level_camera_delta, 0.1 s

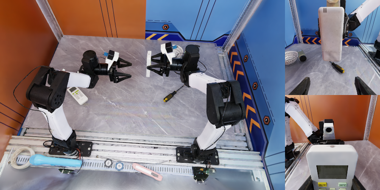R 46 592 516, -100 2 9, 9 4 100, 52. L -59 643 514, 100 1 -1, -1 -3 -100, 71. Camera 842, 1 86 50, 100 -1 0

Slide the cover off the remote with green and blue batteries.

R499497493503498502459 L513498500500503500499
